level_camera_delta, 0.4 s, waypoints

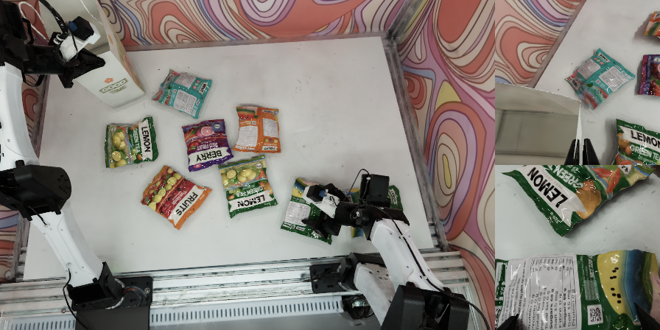R 165 853 161, -70 67 26, 41 7 91, 80. L -352 637 467, 57 68 46, 50 16 -85, 3. Camera 890, 0 95 31, 100 0 0

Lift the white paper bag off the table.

R493500513510498504498 L500500500500500500497
